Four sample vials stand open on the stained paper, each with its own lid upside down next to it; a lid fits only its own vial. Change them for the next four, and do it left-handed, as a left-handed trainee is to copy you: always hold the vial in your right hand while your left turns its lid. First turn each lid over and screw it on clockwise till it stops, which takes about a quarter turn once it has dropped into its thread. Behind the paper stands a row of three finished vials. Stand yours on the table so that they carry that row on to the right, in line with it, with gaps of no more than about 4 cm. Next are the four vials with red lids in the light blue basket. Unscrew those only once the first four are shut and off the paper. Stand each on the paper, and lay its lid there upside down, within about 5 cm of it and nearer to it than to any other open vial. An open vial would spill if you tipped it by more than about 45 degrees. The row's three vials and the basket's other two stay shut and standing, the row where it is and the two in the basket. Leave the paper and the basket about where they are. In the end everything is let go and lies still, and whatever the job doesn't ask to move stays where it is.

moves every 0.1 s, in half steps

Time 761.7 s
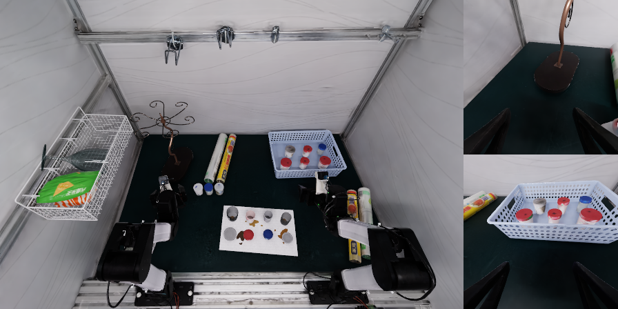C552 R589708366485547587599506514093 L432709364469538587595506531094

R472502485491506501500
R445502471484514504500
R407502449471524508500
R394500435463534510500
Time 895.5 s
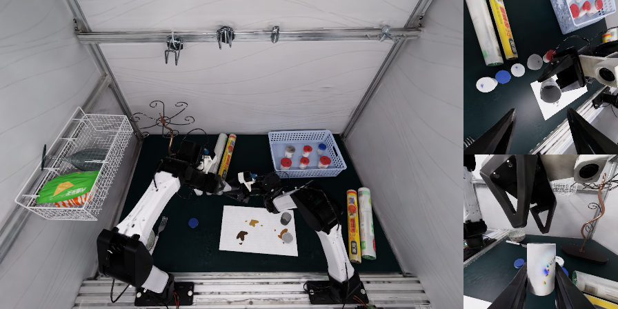C552 R495691354401491493493492599033 L486679348546585525585465462077

L361538403455416533500
L363576406445404537500
L376598417442398539500
L412628443444396538495
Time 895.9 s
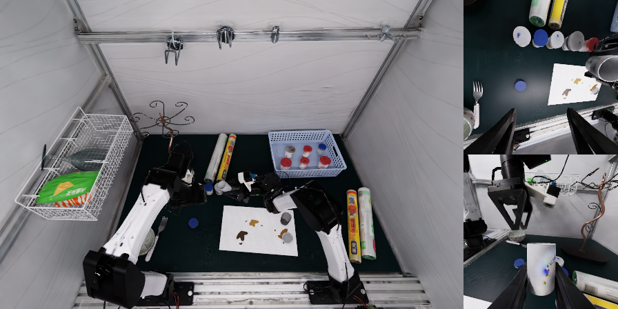C552 R495691354401491493493492599033 L469688336523596518596475509076

L439642463446396539495
L461624484458412535496
L477600495471432528500
L483552500487456519500
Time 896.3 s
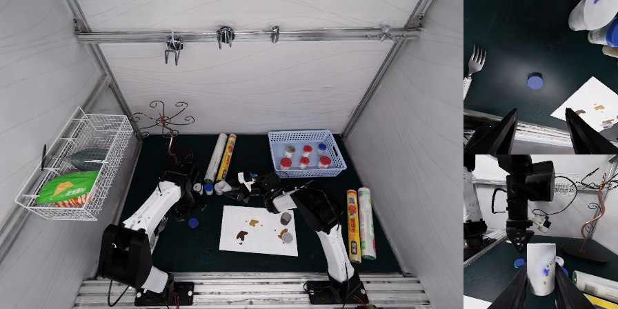C552 R495691354401491493493492599033 L464706333506600502587494548072

L484524499495472513500
L485512493497484512500
L486512491495490511500
L487512489495494511500
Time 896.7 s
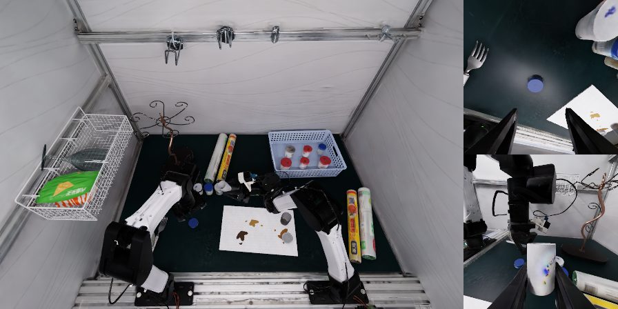C552 R495691354401491493493492599033 L463707334504600503583495556072

L489512488494496509500
L491512487494498509500
L492510489495500506500
L493506490495500504500
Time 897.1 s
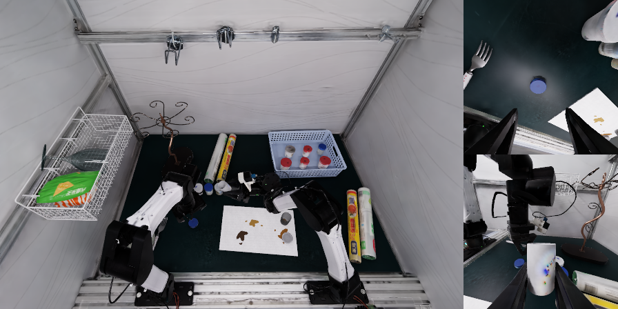C552 R495691354401491493493492599033 L462708333500600501582499557072

L495502494
L499500496
hold
hold
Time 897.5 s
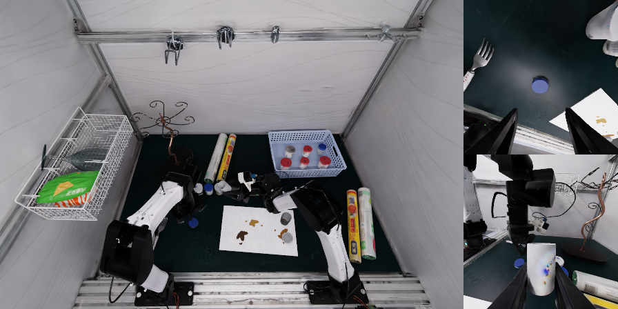C552 R495691354401491493493492599033 L462709333500600500582500557072

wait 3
L498516501
L497530500
L496554498
L497568502
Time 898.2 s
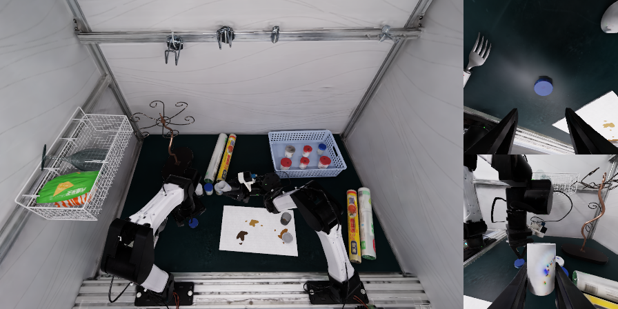C552 R495691354401491493493492599033 L461714330499600497582503557072

L498566511506502498500
L500560517508500497500
L502546523510500497500
L502540523510500497500
